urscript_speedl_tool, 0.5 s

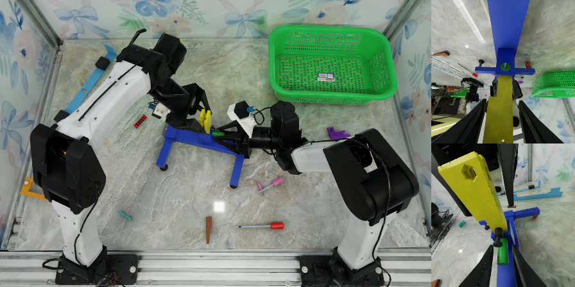R 5 744 342, -95 24 18, 24 26 93, 31. L -37 679 351, 59 79 -16, 26 0 96, 54. Camera 844, -1 92 39, 100 1 0

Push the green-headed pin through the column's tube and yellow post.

speedl(in_tool([0.001, 0.000, 0.001, 0.00, 0.00, -0.01]), a=5) # right
rq_move(170) # right
speedl(in_tool([-0.001, 0.000, 0.001, 0.00, 0.00, 0.00]), a=5) # left
rq_move(111) # left
